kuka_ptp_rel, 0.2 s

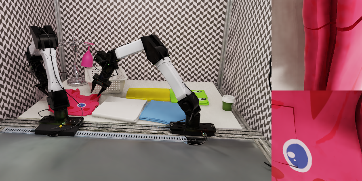R joints 61 130 108 -41 -16 63, 223 197 86, -4 51 -86, 3 -86 -52, 31. L joints 42 105 70 -74 13 60, 203 441 64, -11 -39 -91, -23 -88 41, 15. Camera -955 -148 541, 93 10 -34, 10 -99 0

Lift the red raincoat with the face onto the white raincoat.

R: GRIP(30.4)
L: PTP_REL {A1 -0.34, A2 -3.29, A3 1.75, A4 -1.74, A5 -1.94, A6 -1.02}
L: GRIP(0.0)
